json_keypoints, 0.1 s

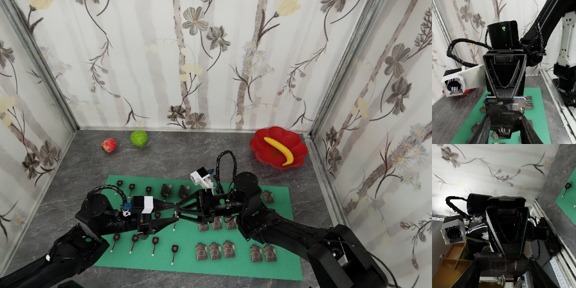R 208 41 261, -21 98 -1, 15 2 -99, 51. L 205 60 254, 22 -98 -1, -96 -21 -16, 33. Camera -99 -41 874, 67 -1 -74, 3 -100 4
{"right": {"points": [232.4, -76.4, 262.2, 202.3, 40.2, 296.4, 213.0, 41.9, 226.0]}, "left": {"points": [179.0, 176.8, 254.5, 179.2, 53.9, 249.5, 230.6, 65.2, 258.0]}}

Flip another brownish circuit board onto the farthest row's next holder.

{"right": {"points": [232.4, -76.4, 262.2, 202.9, 40.3, 292.6, 212.4, 41.8, 229.8]}, "left": {"points": [179.0, 176.8, 254.4, 183.8, 54.9, 250.2, 226.0, 64.3, 257.3]}}
